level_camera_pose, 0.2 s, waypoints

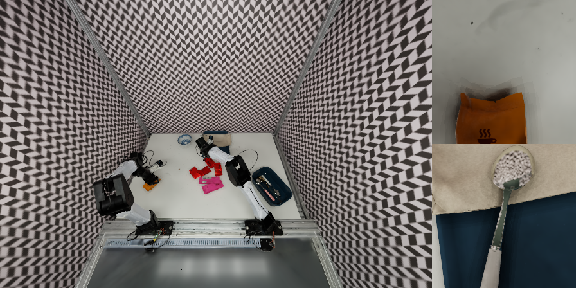R -72 849 627, 0 77 63, 97 15 -19, 29. L -429 841 393, 15 98 14, 73 -1 -68, 78. Camera 899, -1 78 63, 100 1 0
R482712407500577563597515481029 L393710348515598514573499432078

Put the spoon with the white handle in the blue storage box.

R481714407500577564597516480030
